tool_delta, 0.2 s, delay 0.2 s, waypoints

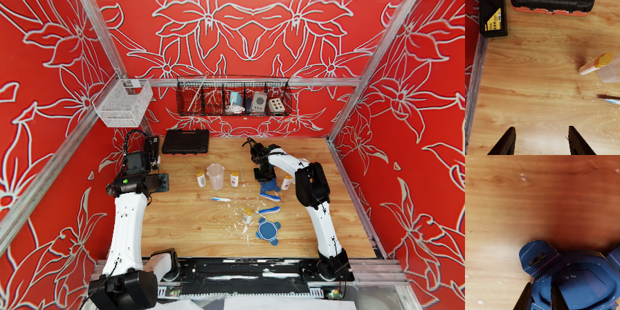R 159 854 533, 1 100 0, 100 -1 9, 20. L -289 644 400, -6 83 55, 100 1 10, 51. Camera 873, 0 76 65, 100 0 0

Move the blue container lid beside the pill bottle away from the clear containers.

R498497502502499499481 L500500500499500500501
